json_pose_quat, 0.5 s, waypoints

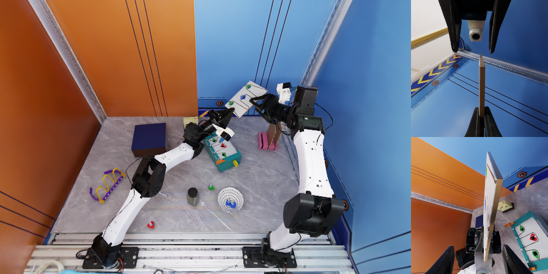R 443 -255 396, 72 63 -30, 13 -54 -83, 55. L 480 -173 332, 27 -80 54, 9 -54 -84, 5. Camera -134 -58 879, 65 0 -76, 0 -100 0
{"right": {"position": [0.443, -0.255, 0.396], "rotation": [0.458, -0.794, 0.135, -0.377], "gripper": 0.055}, "left": {"position": [0.480, -0.173, 0.332], "rotation": [0.103, -0.098, 0.468, -0.872], "gripper": 0.005}}

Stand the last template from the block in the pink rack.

{"right": {"position": [0.467, -0.251, 0.382], "rotation": [0.450, -0.797, 0.152, -0.374], "gripper": 0.056}, "left": {"gripper": 0.000}}
